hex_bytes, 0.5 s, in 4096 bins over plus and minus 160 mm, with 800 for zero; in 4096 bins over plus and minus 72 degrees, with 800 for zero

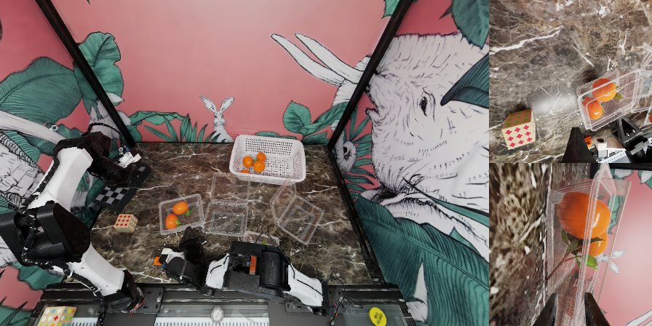R -202 752 265, -30 26 92, -16 -96 22, 27. L -391 611 391, 33 93 14, 95 -32 -6, 0. Camera 798, 1 77 64, 100 -1 0

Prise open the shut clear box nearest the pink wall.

80F7D480580C80F7F0B93800800800800800800FFF
